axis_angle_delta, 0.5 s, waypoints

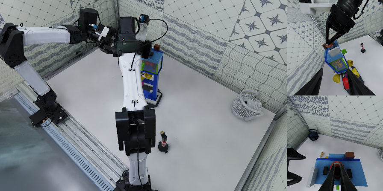R 385 1 350, 81 25 -53, 29 -96 0, 10. L 354 110 311, 26 -96 -12, -87 -18 -46, 56. Camera -112 -423 856, 46 40 -79, 66 -75 0

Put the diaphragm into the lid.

right position: -0.5 -0.2 -1.1; rotation: 0.83 -0.55 0.08 1.7; gripper: 0.0
left position: 0.0 0.0 0.0; rotation: 0.64 -0.59 -0.50 0.1; gripper: 5.4
